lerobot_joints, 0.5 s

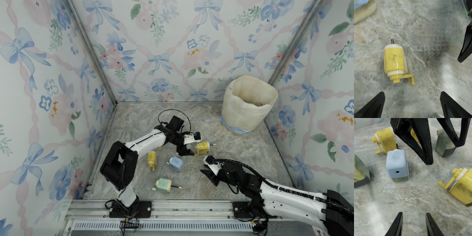R joints 55 51 15 5 0 0, 171 -65 102, 49 69 -53, 82 -58 0, 29. L joints -34 98 69 -30 35 47, 280 -5 128, 0 -70 -71, -100 2 -2, 74. Camera -123 75 882, 63 0 -78, 0 -100 0
{"right_j1.pos": 55.2, "right_j2.pos": 51.1, "right_j3.pos": 15.4, "right_j4.pos": 4.7, "right_j5.pos": 0.4, "right_j6.pos": -0.3, "right_grip.pos": 32, "left_j1.pos": -33.8, "left_j2.pos": 97.9, "left_j3.pos": 68.9, "left_j4.pos": -30.0, "left_j5.pos": 34.6, "left_j6.pos": 46.9, "left_grip.pos": 80}

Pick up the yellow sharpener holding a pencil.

{"right_j1.pos": 55.2, "right_j2.pos": 51.0, "right_j3.pos": 15.4, "right_j4.pos": 4.7, "right_j5.pos": 0.4, "right_j6.pos": -0.3, "right_grip.pos": 32, "left_j1.pos": -35.1, "left_j2.pos": 107.2, "left_j3.pos": 82.5, "left_j4.pos": -32.8, "left_j5.pos": 32.0, "left_j6.pos": 40.2, "left_grip.pos": 78}
